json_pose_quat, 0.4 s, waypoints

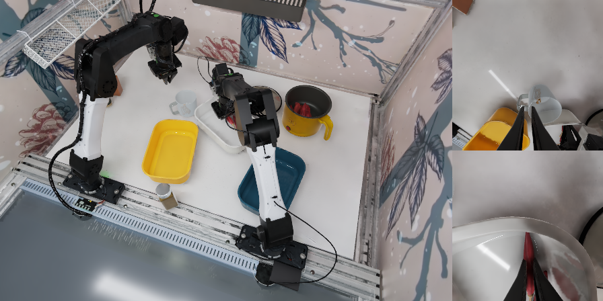R 439 -9 20, 29 11 -95, 72 -68 14, 11. L 424 221 140, 8 14 -99, 80 -60 -2, 12. Camera -252 -246 842, 53 18 -83, 33 -94 0
{"right": {"position": [0.439, -0.009, 0.020], "rotation": [0.007, 0.903, 0.400, 0.157], "gripper": 0.011}, "left": {"position": [0.424, 0.221, 0.140], "rotation": [0.044, -0.893, -0.444, -0.067], "gripper": 0.012}}

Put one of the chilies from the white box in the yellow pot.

{"right": {"position": [0.437, -0.010, 0.044], "gripper": 0.009}, "left": {"position": [0.424, 0.217, 0.143], "rotation": [0.034, -0.894, -0.442, -0.071]}}
